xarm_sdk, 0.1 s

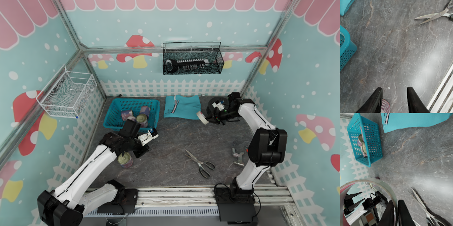R 372 -189 189, 15 74 -66, -11 -65 -75, 4. L 204 154 183, 29 -40 -87, -84 -54 -3, 36. Camera -118 42 881, 62 -1 -79, -1 -100 1
right.set_servo_cartesian([371.7, -189.0, 189.3, -131.2, -0.8, -10.9])
right.set_gripper_position(39)
left.set_servo_cartesian([203.7, 154.3, 183.2, -178.0, -29.7, -58.6])
left.set_gripper_position(330)

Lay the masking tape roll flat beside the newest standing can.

right.set_servo_cartesian([338.9, -154.8, 202.2, -124.0, 5.2, -9.2])
right.set_gripper_position(0)
left.set_servo_cartesian([221.0, 130.5, 202.0, -178.2, -43.6, -56.5])
left.set_gripper_position(328)
